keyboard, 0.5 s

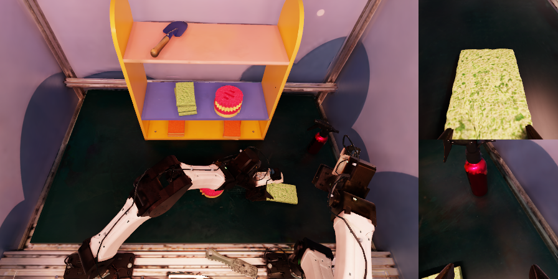R 410 693 348, 30 67 68, 91 1 -41, 70. L 246 835 350, 84 54 -12, -11 -5 -99, 57. Camera 857, 2 82 57, 100 -3 0

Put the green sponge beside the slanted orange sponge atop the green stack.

R> x1 L> a30 r26 w30 q19 j6 x13
